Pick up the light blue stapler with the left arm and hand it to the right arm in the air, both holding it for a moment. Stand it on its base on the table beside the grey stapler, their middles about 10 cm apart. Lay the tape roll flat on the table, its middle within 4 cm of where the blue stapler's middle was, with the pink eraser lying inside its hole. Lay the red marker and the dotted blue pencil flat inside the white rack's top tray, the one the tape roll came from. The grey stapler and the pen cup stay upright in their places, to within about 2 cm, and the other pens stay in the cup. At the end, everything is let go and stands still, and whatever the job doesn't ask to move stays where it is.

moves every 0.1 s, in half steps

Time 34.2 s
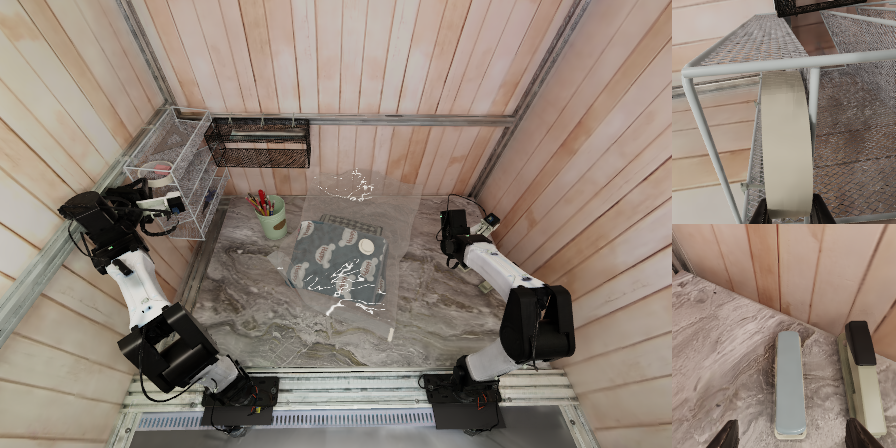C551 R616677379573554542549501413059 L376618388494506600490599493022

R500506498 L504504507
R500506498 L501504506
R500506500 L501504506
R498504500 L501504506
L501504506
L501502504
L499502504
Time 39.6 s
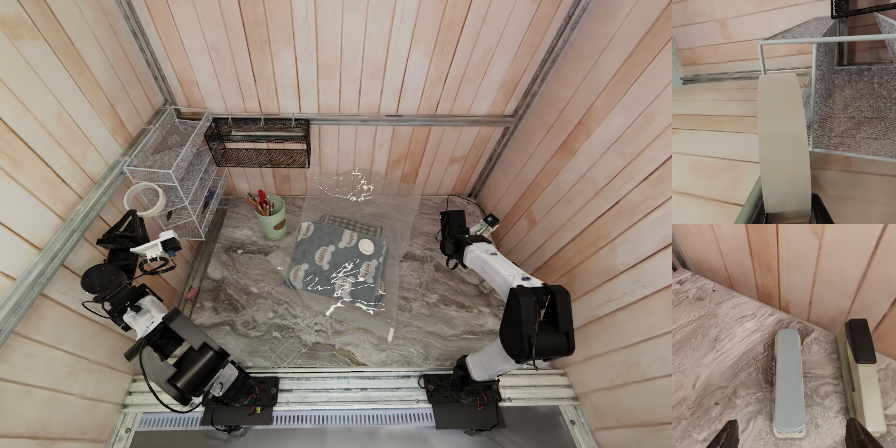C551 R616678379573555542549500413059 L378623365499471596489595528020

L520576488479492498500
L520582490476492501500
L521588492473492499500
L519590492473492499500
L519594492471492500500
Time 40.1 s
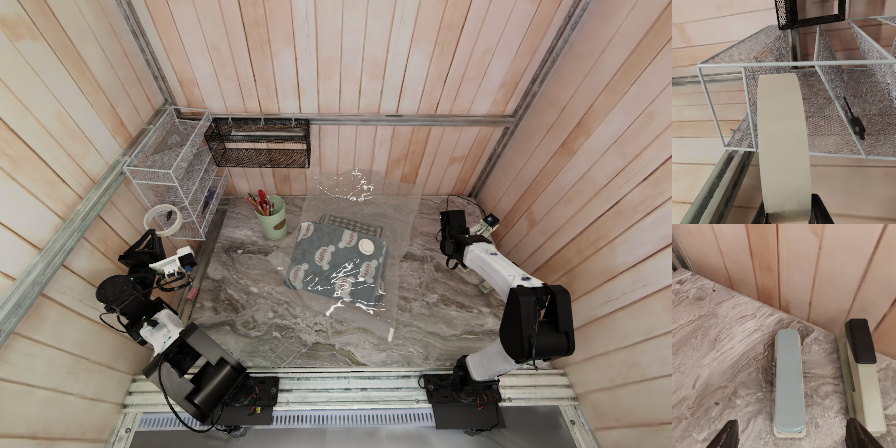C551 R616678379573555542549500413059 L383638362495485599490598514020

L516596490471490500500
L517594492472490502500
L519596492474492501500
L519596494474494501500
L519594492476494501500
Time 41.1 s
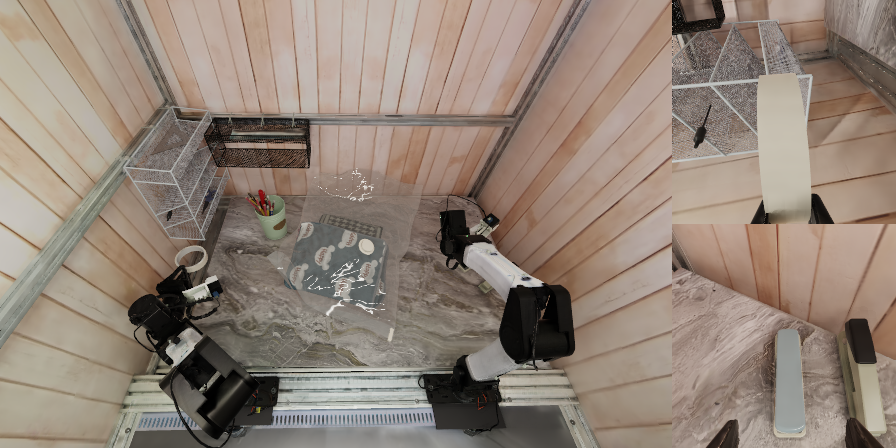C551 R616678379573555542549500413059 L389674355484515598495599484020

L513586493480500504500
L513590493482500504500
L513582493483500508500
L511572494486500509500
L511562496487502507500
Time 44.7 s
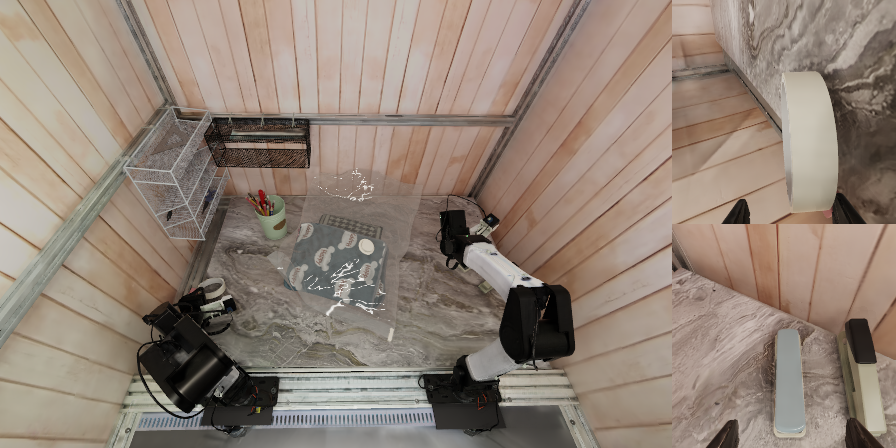C551 R616678379573555542549500413059 L393704350487548587508588453045

L515520436459480468500
L511514445459476472500
L502504461463472477500
L495498475466464474500
L492492481469456470500
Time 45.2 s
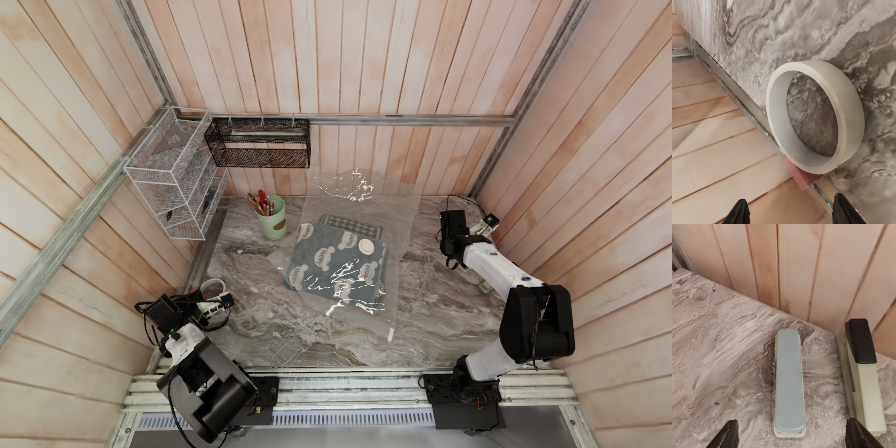C551 R616678379573555542549500413059 L394701346484564576523577440045

L488488482473450467500
L482484481472444465500
L480492484474442464500
L476502484474442464500
L475518487474442464500
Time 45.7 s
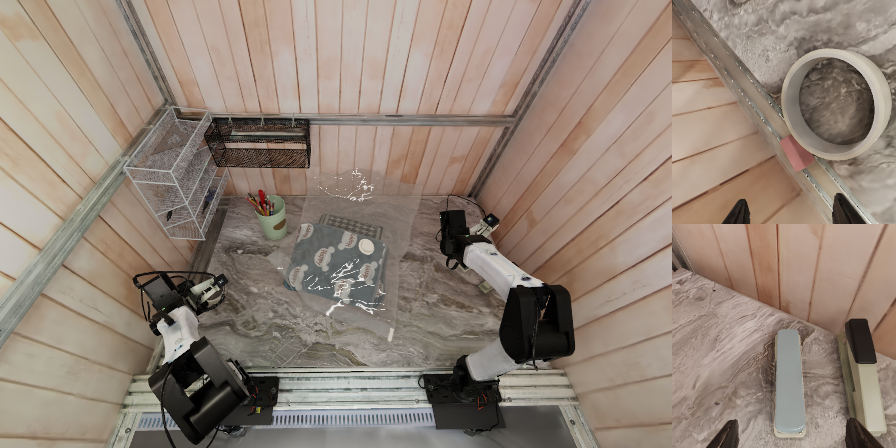C551 R616678379573555542549500413059 L390697348478575562551563442045

L472522492475442466500
L471520496475442470495
L467518499478442472495
L467516499478442472495
L467516499478444472500
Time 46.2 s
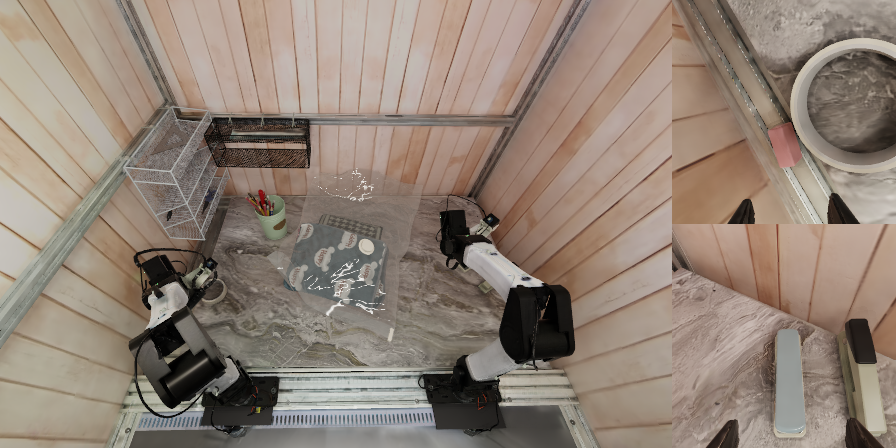C551 R616678379573555542549500413059 L384701351478586545577544454039

L473514497478448474500
L478512494481452477500
L485512489482458481500
L493508485485470487500
L493508485485474489495
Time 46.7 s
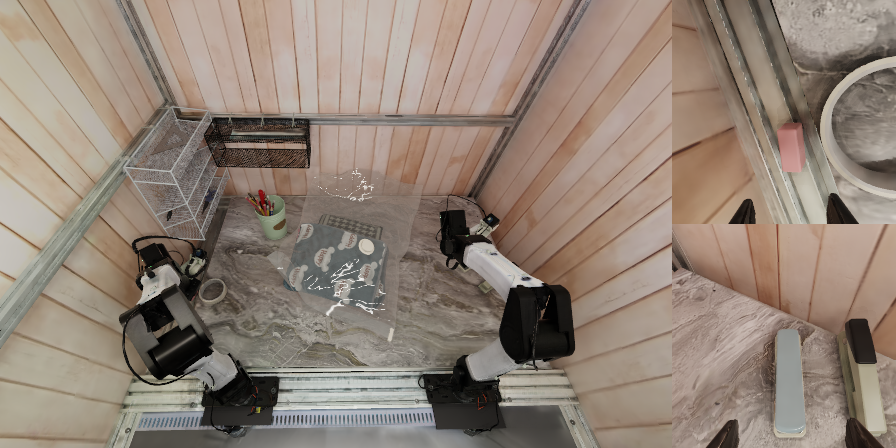C551 R616678379573555542549500413059 L380704353480592534590531470038

L491506488485474489495
L488506492485474487500
L486506493485472487500
L492506489488476490500
L497504484489482494500
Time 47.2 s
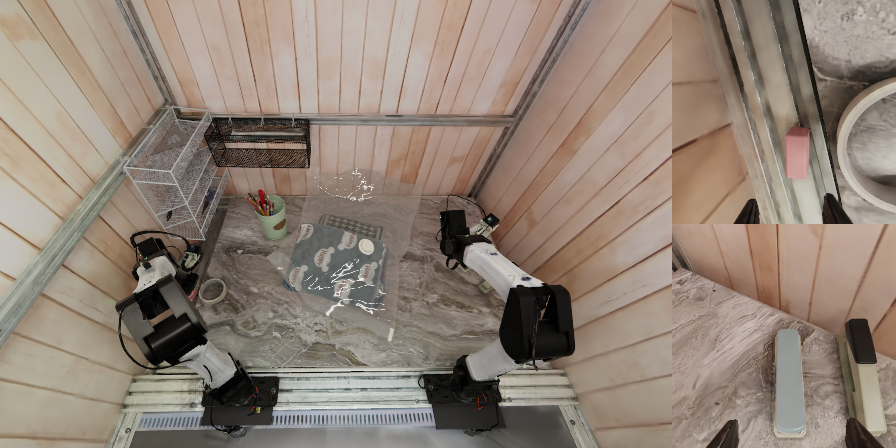C551 R616678379573555542549500413059 L378705355483594528595524480035

L500502480489488496500
L500500482491492498500
L499500484492494500500
L499500486492494500500
L498498488494496499500
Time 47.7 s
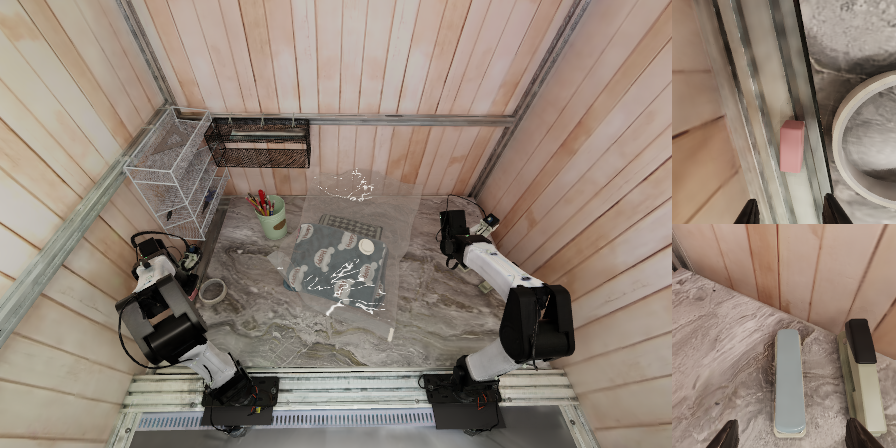C551 R616678379573555542549500413059 L378705354483595526596522482035

L498498492
L499500494
L499502496
hold
hold
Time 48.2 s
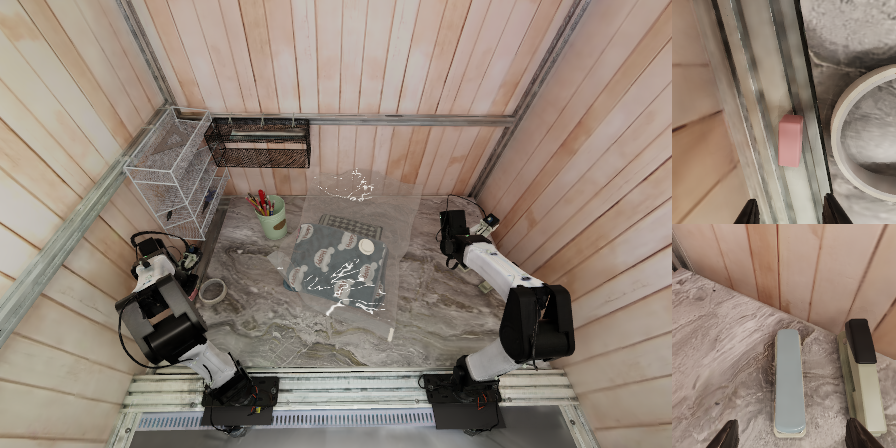C551 R616678379573555542549500413059 L379705353483596524596521482035

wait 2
L495522503500496498495
L491542504497494496495
L489540504497494496500
L489540504500494498500
L487534505502494500500
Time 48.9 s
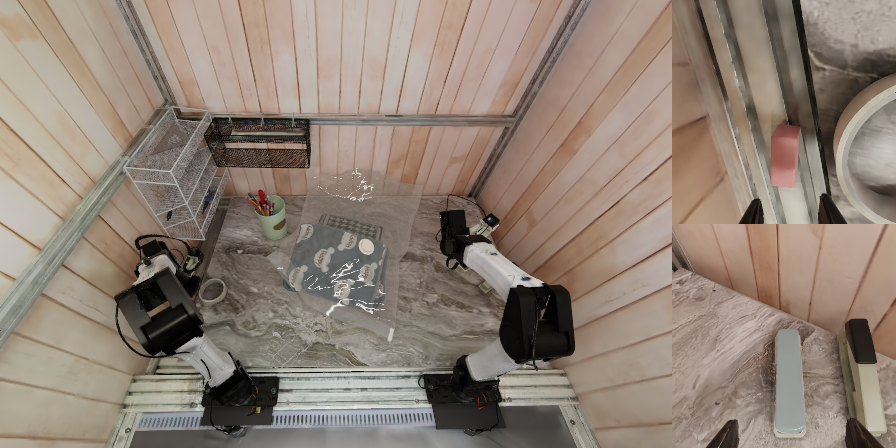C551 R616678379573555542549500413059 L378711354486597521597518484030

L485536505502494500500
L490530500502494498500
L494528499
L496522499
L496526499
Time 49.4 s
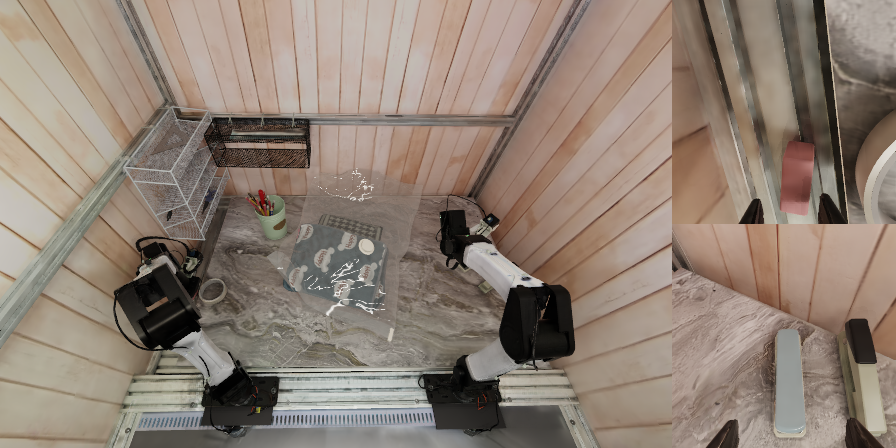C551 R616678379573555542549500413059 L376715355485597521597518486030

L499524496
L501526496
L501526496
L501528496
L501526494
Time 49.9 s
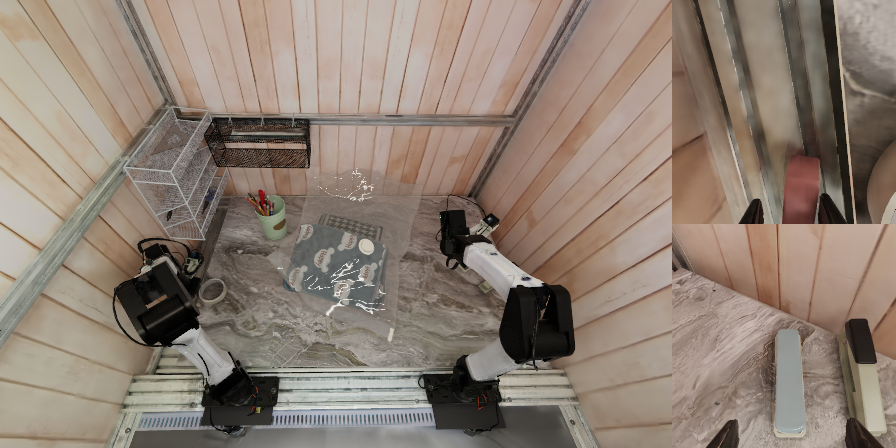C551 R616678379573555542549500413059 L375718356485597521597518486030

L503520493
L502514491
L504512491498498498495
L504512491498498498495
L504512491498498498494
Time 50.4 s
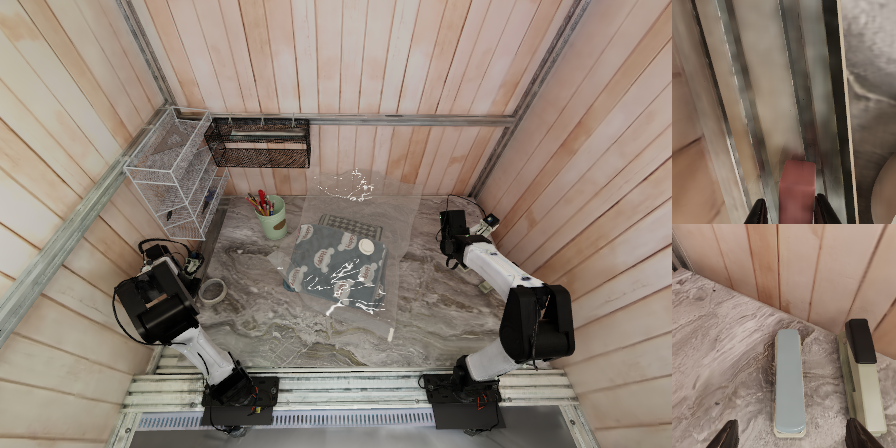C551 R616678379573555542549500413059 L375719356485597521597518486025

L504512491500498498494
L503508493500500498494
L500502498500500500494
L498498500500500500494
L498498502500500500494
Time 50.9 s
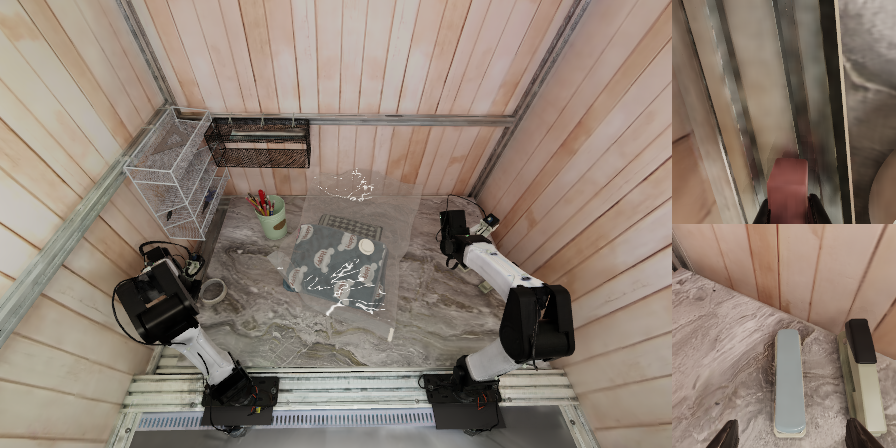C551 R616678379573555542549500413059 L376720354486597520598517487018

L498498502500500500495
L498498502500500500495
L498498502500500500507
hold
hold
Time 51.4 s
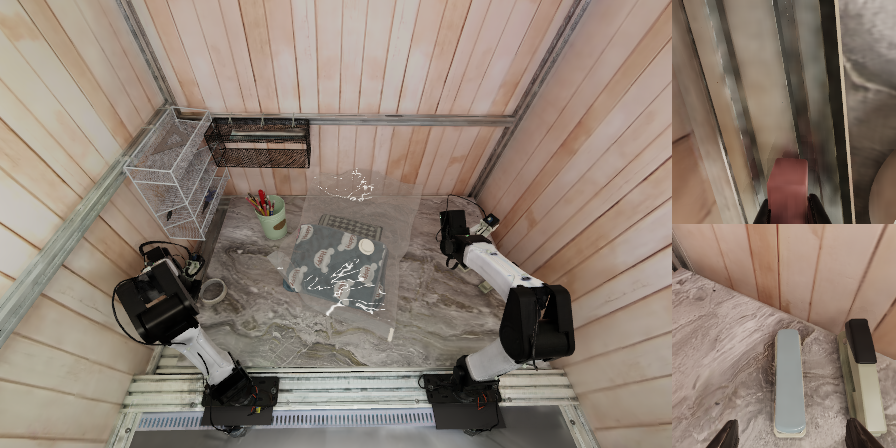C551 R616678379573555542549500413059 L376720355486597520598517487018

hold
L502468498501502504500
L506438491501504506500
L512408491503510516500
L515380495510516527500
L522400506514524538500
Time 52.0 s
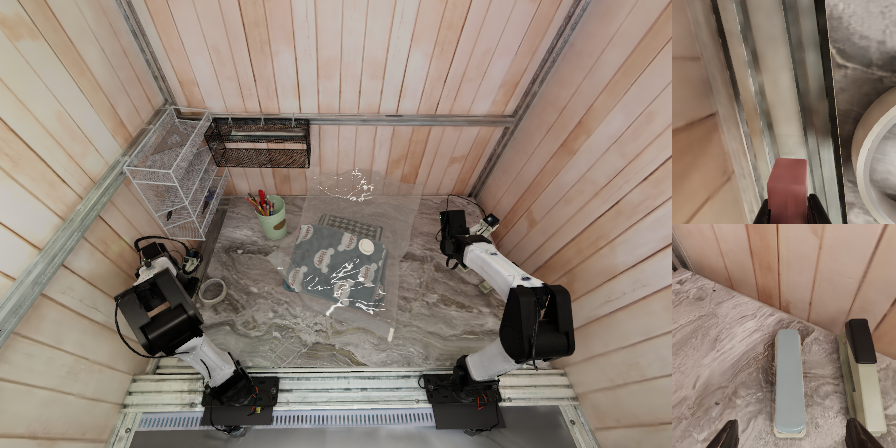C551 R616678379573555542549500413059 L376709354480595524596524485017

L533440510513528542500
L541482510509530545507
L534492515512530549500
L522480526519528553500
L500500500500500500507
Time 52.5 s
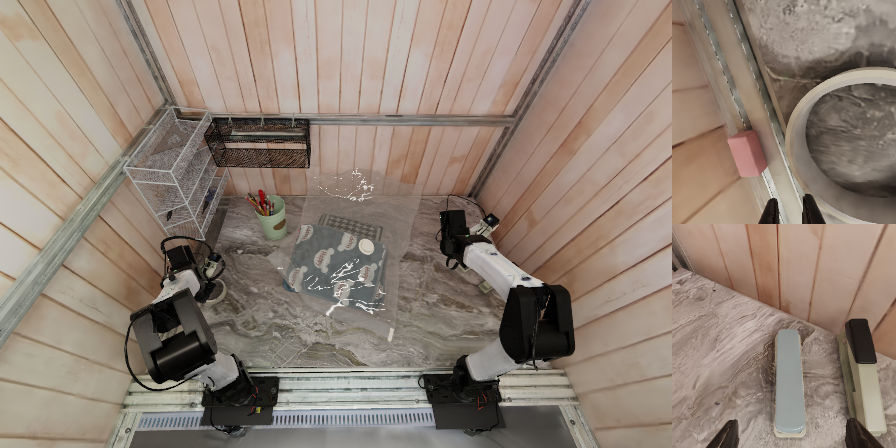C551 R616678379573555542549500413059 L386708354466588532585544470013

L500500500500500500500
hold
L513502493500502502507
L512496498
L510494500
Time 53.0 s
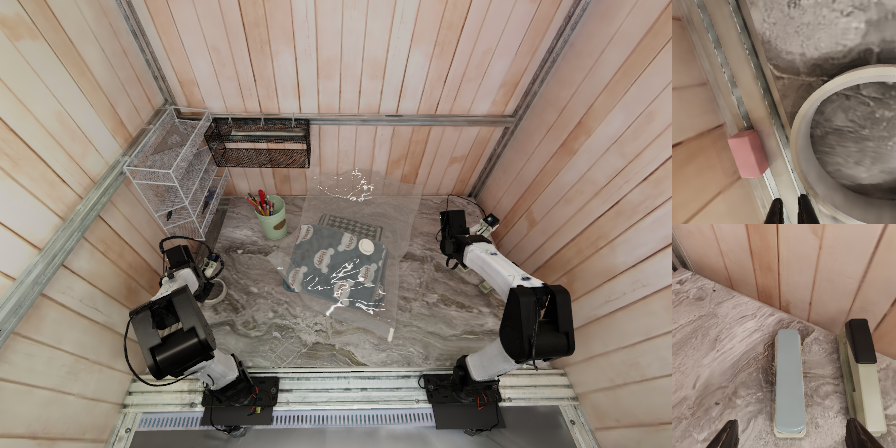C551 R616678379573555542549500413059 L384709353467590529586542471009

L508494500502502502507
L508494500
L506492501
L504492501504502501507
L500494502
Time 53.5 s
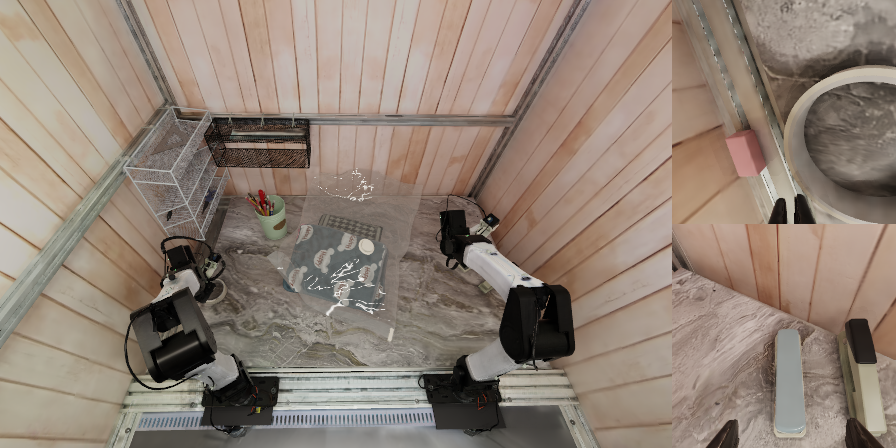C551 R616678379573555542549500413059 L386708353467589530586542470005

hold
L498500502502500502507
hold
hold
L498498502500500500507
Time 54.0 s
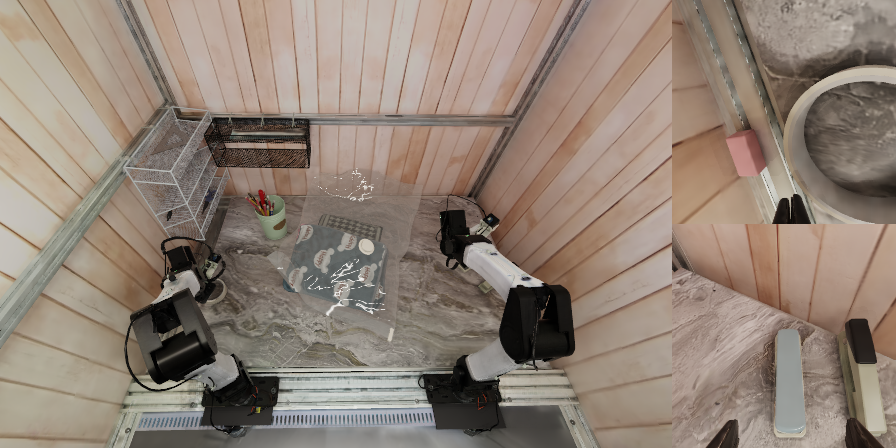C551 R616678379573555542549500413059 L386708353466589531585543470001

hold
hold
L500498502500500500507
L492496500511490492529
L485494499519480484529
L479492498528472478521
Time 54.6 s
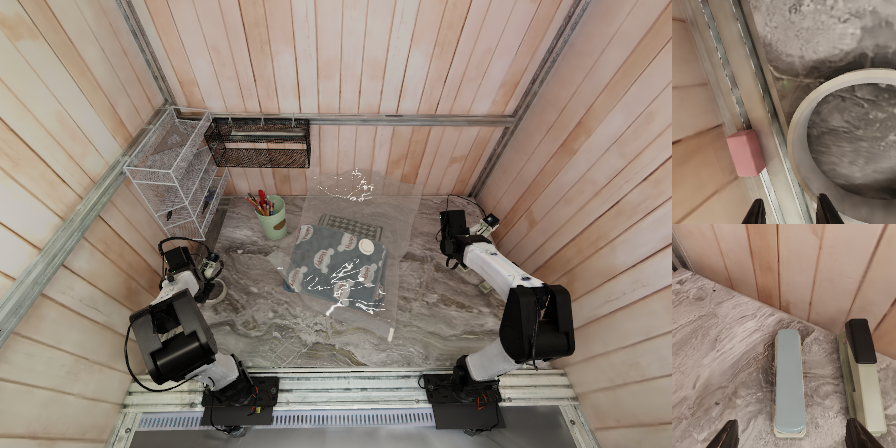C551 R616678379573555542549500413059 L385708353468589533588541476029

L475490497534468477506
L477492499537468474508
L482494500539468471505
L480498502539468471506
L480500504539468471500
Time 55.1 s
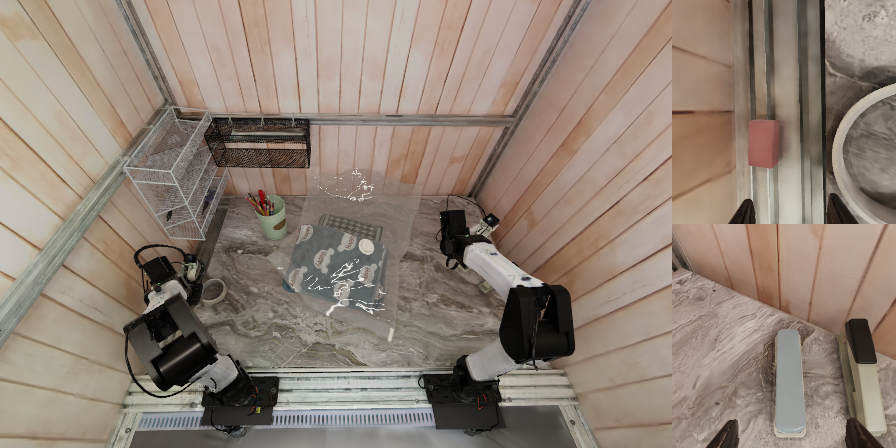C551 R616678379573555542549500413059 L379707351472585544596529504040

L480502504537470474506
L481504506534472477500
L483504506530476479500
L483506506527480480500
L484510503525480481500
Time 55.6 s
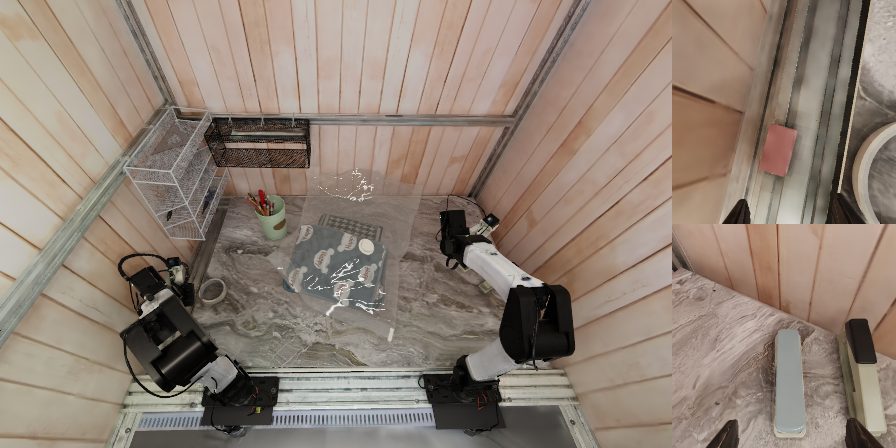C551 R616678379573555542549500413059 L375707351473579555596515525044

L484514501523482481500
L490516502521484481500
L494514501514490487500
L496512503509494492500
L498512502505498493500
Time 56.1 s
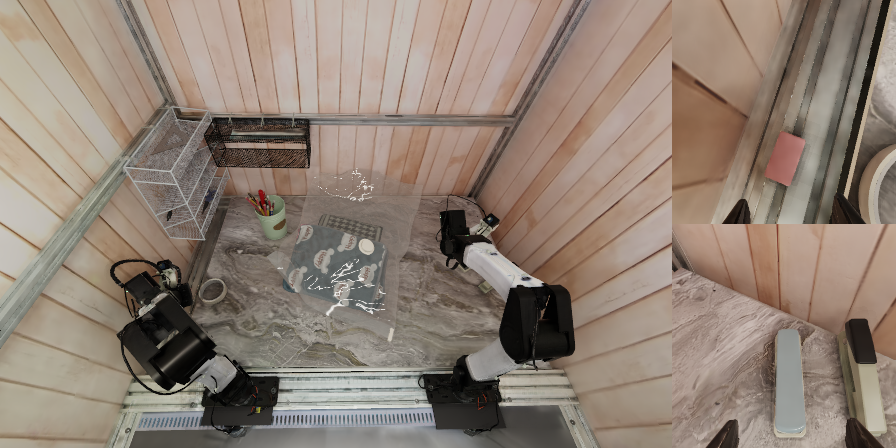C551 R616678379573555542549500413059 L373707351474575560594506533044

L500514500503498493500
L502514498
L500514498
L500512498
L502508498
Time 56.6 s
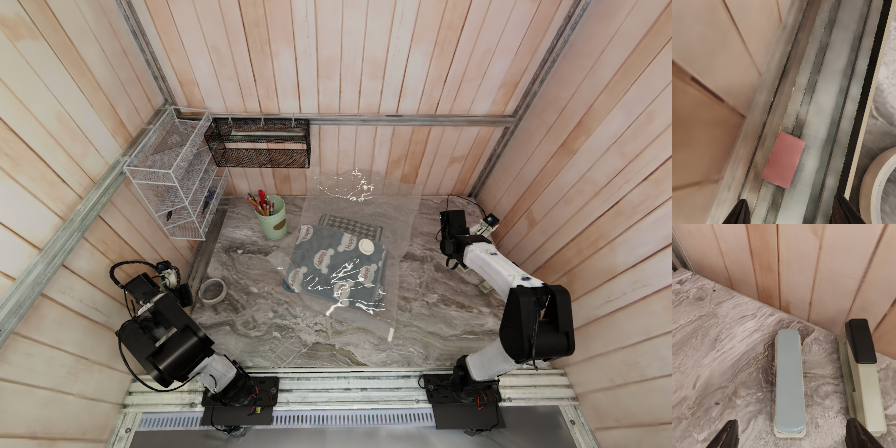C551 R616678379573555542549500413059 L373709351475576560594504534044

L502504498
hold
hold
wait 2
L493516507498500500500
L489534517496500499500
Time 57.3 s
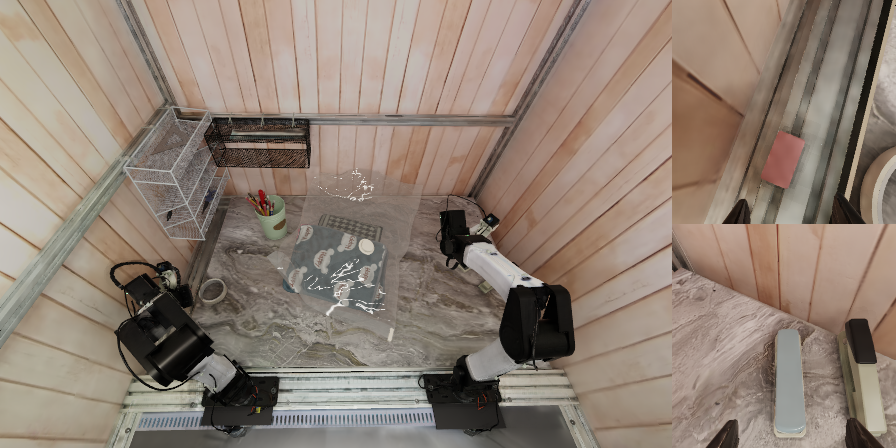C551 R616678379573555542549500413059 L373711351476576560594503534044

L489532515
L486526519496498501500
L479512525497498505500
L477512527497498507500
L477510527499500506500
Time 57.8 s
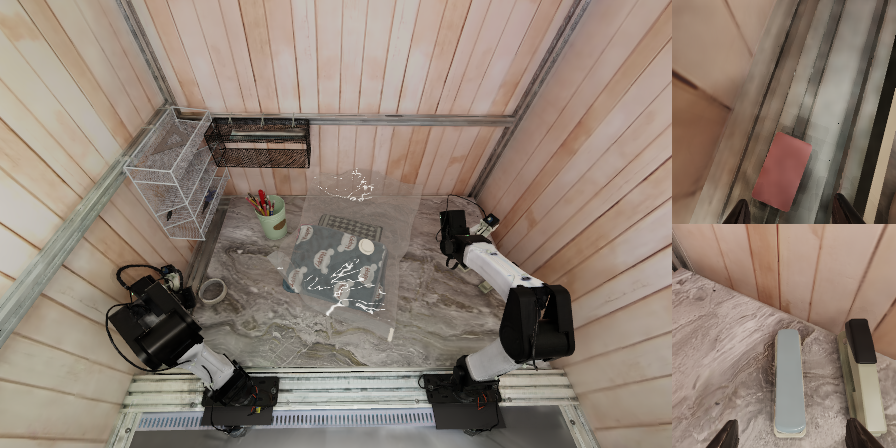C551 R616678379573555542549500413059 L372719353478579557594500535044

L481506524499500506500
L480502522501500506500
L484498522502500508500
L484498522502500508500
L486500521501500506500
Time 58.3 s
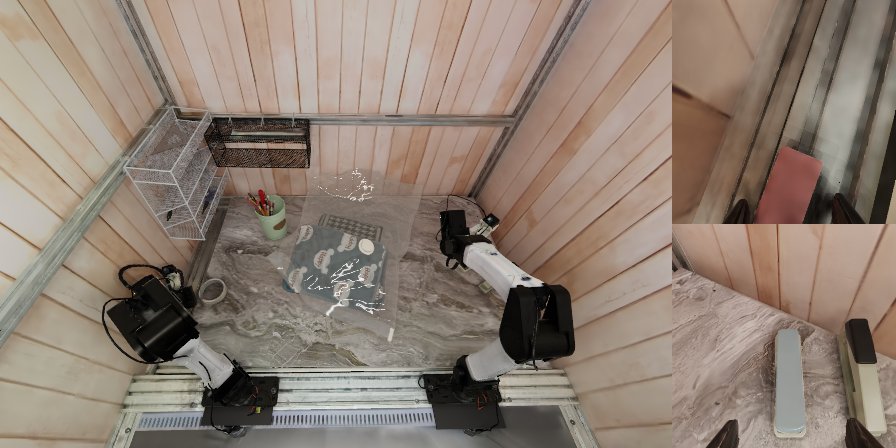C551 R616678379573555542549500413059 L371721354478579557594501535044

L486506521
L488500519
L491498516
L494498511
L496498509
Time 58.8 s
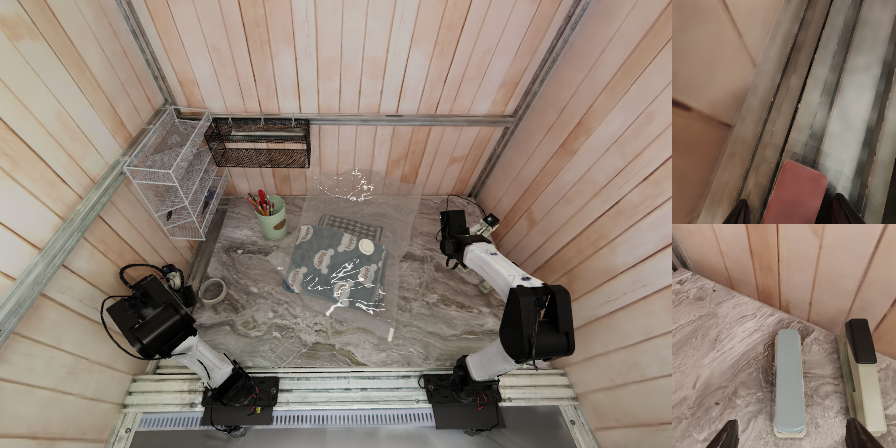C551 R616678379573555542549500413059 L370722355477578558594501535044

L496498509497500505495
L496498509497500505495
L495498507496500503492
L495500503498498502492
L496500501498498500492
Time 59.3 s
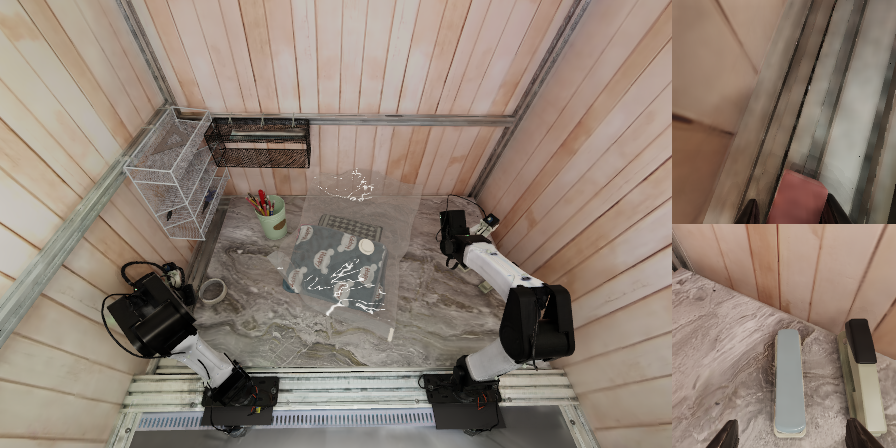C551 R616678379573555542549500413059 L369722357476578557594503535033

L500500500500500500492
L500500500500500500492
L502500500500500498492
L502500500500500498492
L502500500500500498492
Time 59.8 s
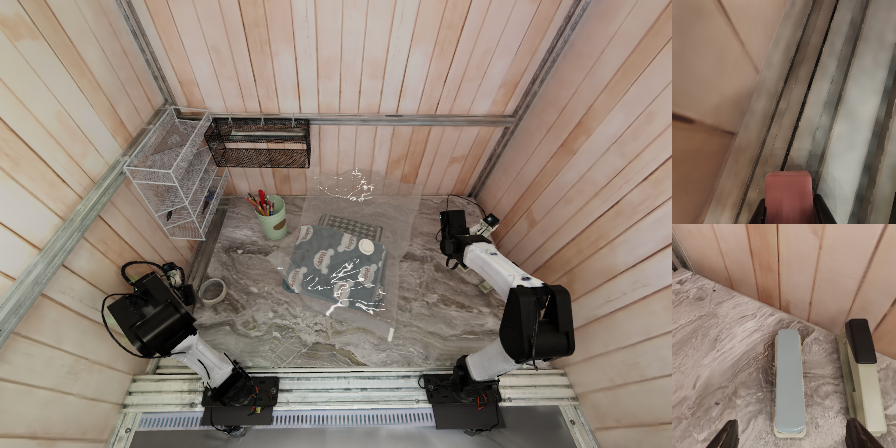C551 R616678379573555542549500413059 L369722357476579557593503535022

L502500500500500500492
L502500500500500500495
L502500500500500500495
L502500500500500500506
hold
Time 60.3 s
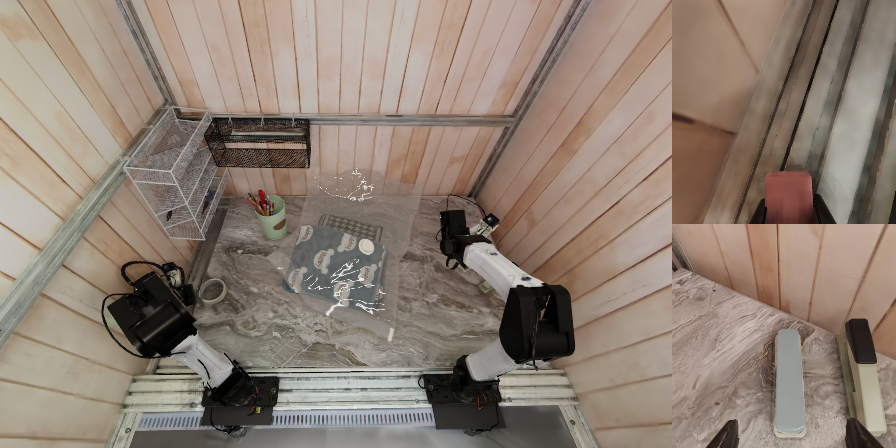C551 R616678379573555542549500413059 L369722357476579557593503536022

hold
hold
L504472497
L507444493
L524412495
L535386501
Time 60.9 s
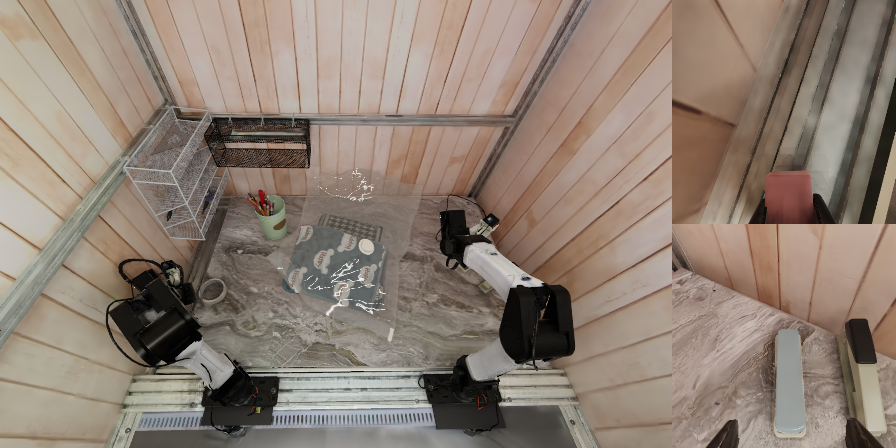C551 R616678379573555542549500413059 L372715356476579556594503535022

L559410508500498500500
L577450507495496495500
L586486501490494490500
L585512495489490488500
L573520489490488490500
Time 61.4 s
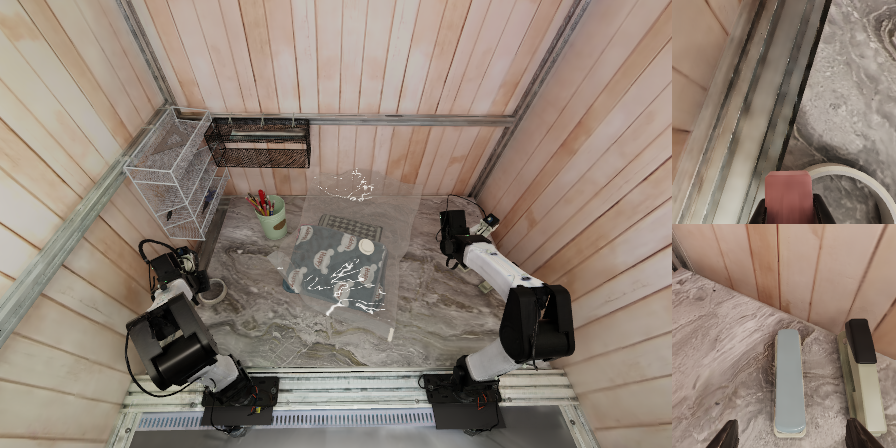C551 R616678379573555542549500413059 L388706360479580556594501533022

L561520489493486493500
L535510493495488497500
L514514491500488500500
L498518490500490502500
L494524493503494504500
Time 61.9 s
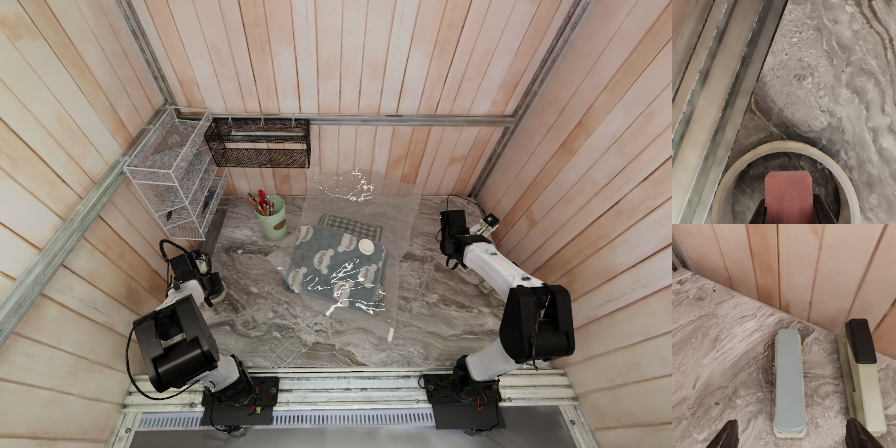C551 R616678379573555542549500413059 L395711359480584551593500537022

L494520499503496504500
L493520504
L495520503
L494518501
L496518501
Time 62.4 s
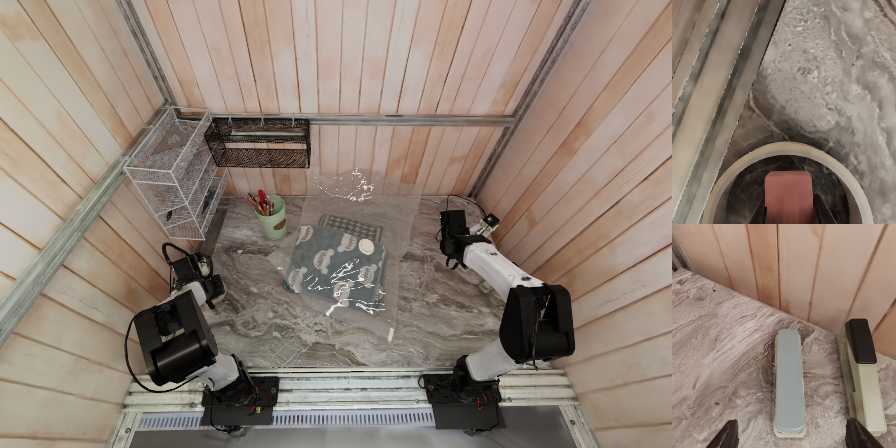C551 R616678379573555542549500413059 L395714359479583551593500538022

L496518501
L496512501
L496508501
L496502501503500504514
L496502499503500504509
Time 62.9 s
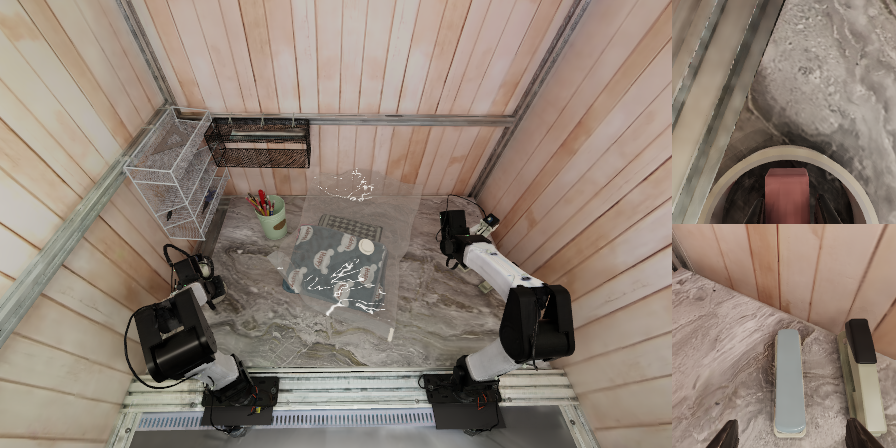C551 R616678379573555542549500413059 L395716359479583552593500538030

L497504496
L497506496
L497504496
hold
hold
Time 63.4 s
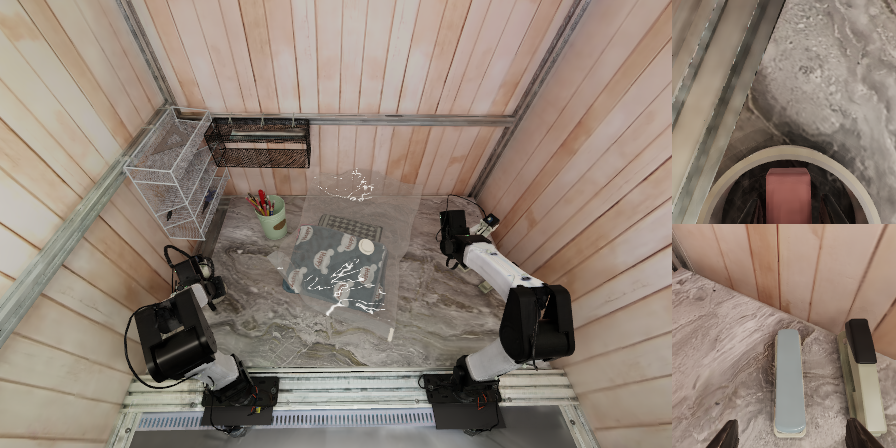C551 R616678379573555542549500413059 L395716359478582553593500538031

hold
hold
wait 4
L502468498
L503434495
L523398501502498502500
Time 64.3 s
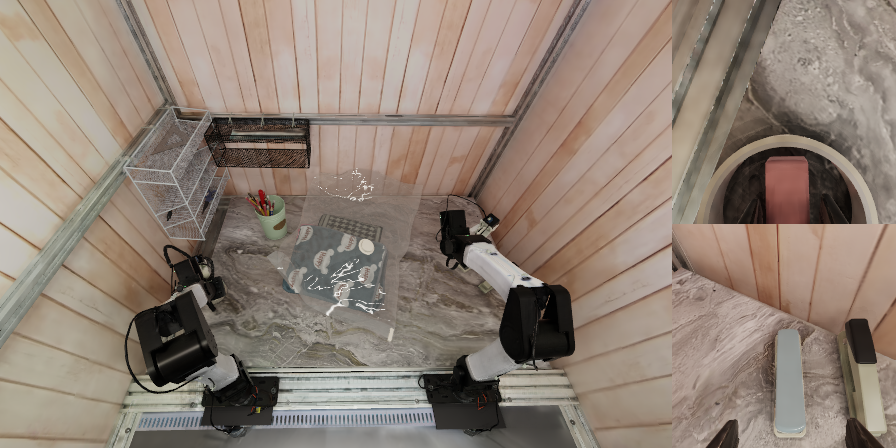C551 R616678379573555542549500413059 L395713358478583552593501538031

L538370515507496507500
L570382522510492508500
L592406522507486507500
L600424518507480507486
L592420518510474508486
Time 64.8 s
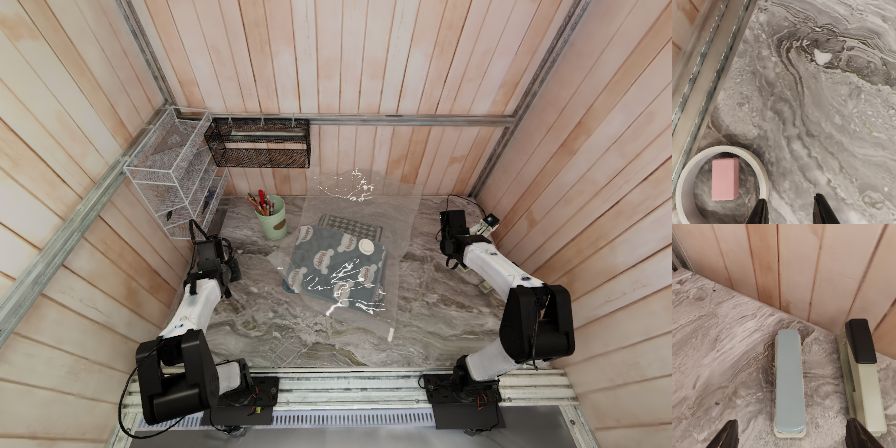C551 R616678379573555542549500413059 L413694365474577558594505535021

L582410522515470511493
L577404527519468512500
L565416529517468513500
L553438530515470511500
L543456528510470510500
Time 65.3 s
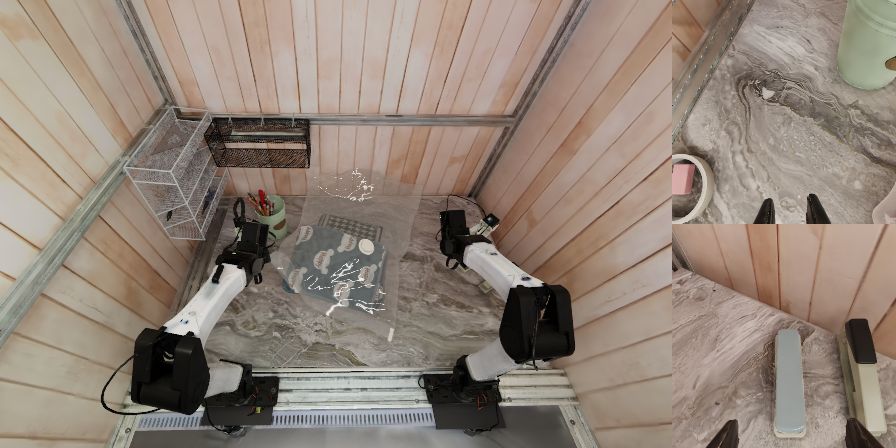C551 R616678379573555542549500413059 L432680373465569563590508542018

L539466533510474510500
L544466544512476510500
L545468550512478510500
L546472554512480510500
L546472556515482511500
